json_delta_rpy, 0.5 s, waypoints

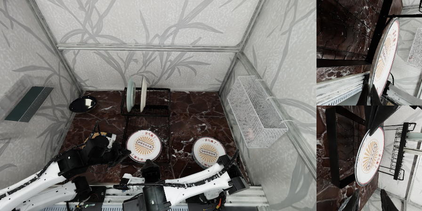R 75 -23 234, 84 20 -50, 50 5 86, 32. L 146 80 192, 38 -69 -61, 29 -53 79, 5. Camera -128 -59 883, 64 0 -77, 1 -100 1

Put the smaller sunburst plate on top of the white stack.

{"right": {"position": {"x": -0.1, "y": 0.4, "z": -0.7}, "rotation": {"roll": -0.1, "pitch": 0.0, "yaw": 0.0}}, "left": {"position": {"x": 3.4, "y": -2.6, "z": 5.8}, "rotation": {"roll": -1.5, "pitch": -1.0, "yaw": 0.5}, "grip": 0.00}}
